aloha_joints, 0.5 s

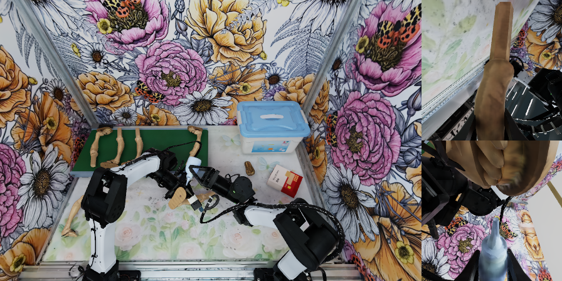R joints 36 93 34 73 -25 -101, 301 11 266, 45 86 24, -39 -6 92, 29. L joints -24 121 87 -74 64 -16, 252 23 125, -50 -76 -41, 30 -60 75, 29. Camera -104 -49 901, 65 -1 -76, -1 -100 0
[-0.418, 2.109, 1.522, -1.287, 1.117, -0.282, 0.31, 0.628, 1.619, 0.601, 1.282, -0.435, -1.765, 0.31]

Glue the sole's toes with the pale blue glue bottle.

[-0.287, 2.073, 1.679, -1.340, 0.806, -0.087, 0.00, 0.490, 1.642, 0.583, 1.232, -0.340, -1.140, 0.28]
